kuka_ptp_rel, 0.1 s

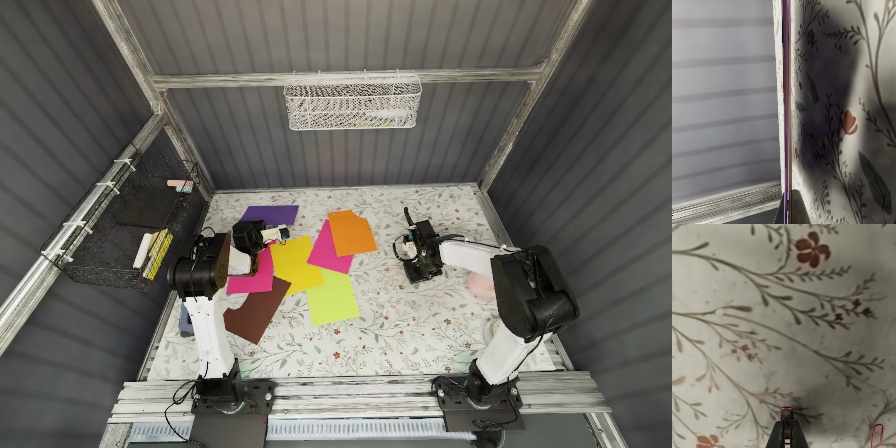R joints 14 102 57 -33 0 1, 324 -214 16, 18 5 -98, 25 -97 -1, 5. L joints 2 127 55 53 1 90, 544 316 47, 95 0 -32, -32 0 -95, 0. Camera -79 23 821, 62 2 -79, -1 -100 -3

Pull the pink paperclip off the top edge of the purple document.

R: GRIP(0.0)
L: PTP_REL {A1 -0.01, A2 0.03, A3 -0.08, A4 0.12, A5 -0.02, A6 0.00}
L: GRIP(0.0)
